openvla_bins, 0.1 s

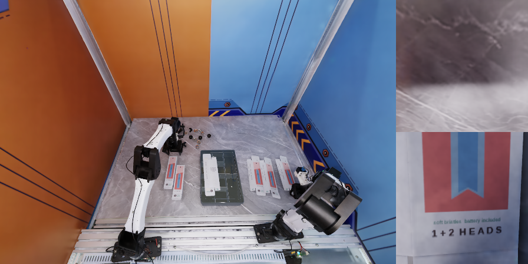R 493 312 817, -3 47 88, 99 11 -2, 45. L -145 132 996, 3 69 72, 100 1 -5, 66. Camera 847, -3 -67 -74

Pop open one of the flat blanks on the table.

128 128 128 128 128 128 225 127 129 129 127 128 128 165
